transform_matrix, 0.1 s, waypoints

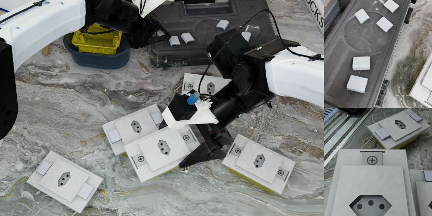R 207 -27 127, -34 75 -57, 90 43 3, 77. L 466 -5 144, 28 -69 -66, -92 -40 3, 26. Camera -110 3 746, 54 -1 -84, -1 -100 1
right matrix: -0.265 0.903 -0.337 0.207 0.503 0.428 0.751 -0.027 0.823 0.029 -0.568 0.127; gripper: 0.077
left matrix: 0.285 -0.916 0.282 0.466 -0.599 -0.400 -0.694 -0.005 0.748 0.029 -0.663 0.144; gripper: 0.026

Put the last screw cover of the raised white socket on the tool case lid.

right matrix: -0.230 0.904 -0.361 0.192 0.513 0.427 0.744 -0.030 0.827 -0.014 -0.562 0.100; gripper: 0.037
left matrix: 0.314 -0.886 0.341 0.514 -0.585 -0.463 -0.666 -0.011 0.748 0.010 -0.663 0.131; gripper: 0.000
